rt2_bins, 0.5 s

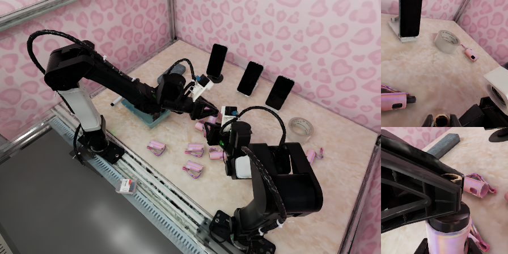R 269 -41 92, 49 82 -30, 70 -58 -41, 30. L 298 -33 143, 53 -79 -31, -67 -62 42, 13. Camera -169 -224 733, 49 31 -81, 53 -84 0

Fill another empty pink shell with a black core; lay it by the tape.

0 128 129 128 128 128 128 255 128 127 129 127 128 127 255
